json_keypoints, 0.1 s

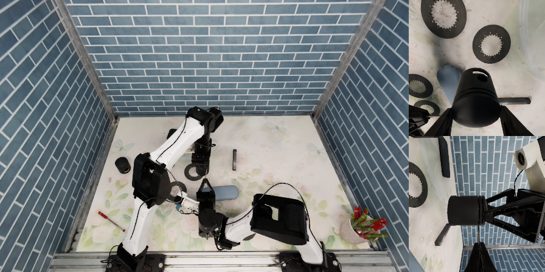R 258 55 141, 100 1 0, 0 2 100, 2. L 341 69 163, -1 1 -100, 99 -12 -1, 56. Camera -130 62 889, 64 0 -77, -1 -100 0
{"right": {"points": [138.5, 54.0, 140.9, 258.5, 55.2, 129.7, 258.5, 55.7, 151.6]}, "left": {"points": [341.9, 67.7, 283.1, 378.7, 64.3, 162.7, 303.0, 73.2, 163.5]}}

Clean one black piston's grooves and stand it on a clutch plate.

{"right": {"points": [117.5, 46.4, 147.1, 237.5, 45.0, 137.0, 237.5, 45.3, 157.0]}, "left": {"points": [342.5, 68.4, 282.6, 358.3, 66.6, 162.3, 323.2, 71.2, 162.8]}}
